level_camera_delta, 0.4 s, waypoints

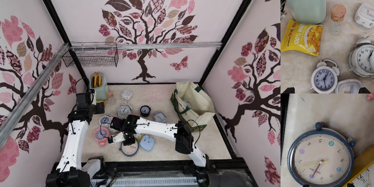R -88 770 254, -17 99 -3, -27 -2 96, 41. L -281 641 427, -6 72 69, 100 0 8, 70. Camera 891, 0 77 64, 100 1 0

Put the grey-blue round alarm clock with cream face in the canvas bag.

R498514497497501498501 L500500500500500500501
